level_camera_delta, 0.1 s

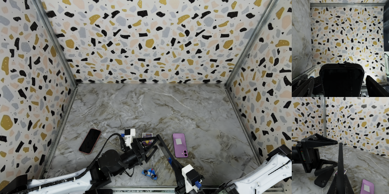R 116 599 197, -47 0 88, 88 -8 47, 9. L 44 626 286, 87 -8 49, -7 -100 -4, 81. Camera 889, 1 76 65, 100 -1 0

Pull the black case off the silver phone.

R500500500500500500491 L501499500500500500501
